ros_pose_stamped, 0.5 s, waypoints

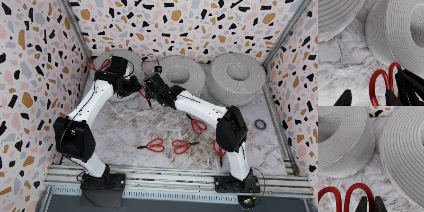R 413 90 189, 71 28 -65, 16 -96 -24, 9. L 396 167 207, 45 -36 -82, 12 -88 45, 41. Camera -147 48 931, 52 1 -85, 2 -100 0
right_pose: {position: {x: 0.4134, y: 0.0897, z: 0.1887}, orientation: {x: -0.907, y: -0.025, z: -0.396, w: 0.141}}
right_gripper: {position: 0.0087}
left_pose: {position: {x: 0.3964, y: 0.1671, z: 0.2066}, orientation: {x: 0.947, y: 0.112, z: 0.212, w: 0.215}}
left_gripper: {position: 0.0415}

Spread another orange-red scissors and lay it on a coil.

right_pose: {position: {x: 0.4132, y: 0.0896, z: 0.1856}, orientation: {x: -0.908, y: -0.027, z: -0.394, w: 0.139}}
right_gripper: {position: 0.0000}
left_pose: {position: {x: 0.4056, y: 0.1618, z: 0.2016}, orientation: {x: 0.942, y: 0.119, z: 0.225, w: 0.220}}
left_gripper: {position: 0.0418}
